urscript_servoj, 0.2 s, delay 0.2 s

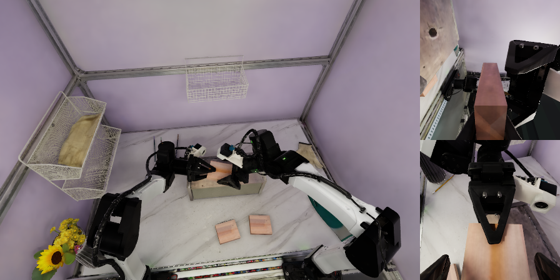R joints 29 87 77 -34 -36 -30, 306 -9 263, 20 81 -55, 97 -25 0, 91. L joints -18 104 61 27 85 -76, 318 29 237, -23 -97 -3, 2 -4 100, 21. Camera -50 55 882, 63 -4 -78, -8 -100 -2
servoj([0.5031, 1.5213, 1.3523, -0.5924, -0.6366, -0.5260]) # right
rq_move(1) # right
servoj([-0.3083, 1.8092, 1.0584, 0.4781, 1.4864, -1.3298]) # left
rq_move(198) # left

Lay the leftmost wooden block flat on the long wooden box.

servoj([0.5063, 1.5333, 1.3209, -0.5510, -0.6138, -0.5003]) # right
rq_move(0) # right
rq_move(255) # left
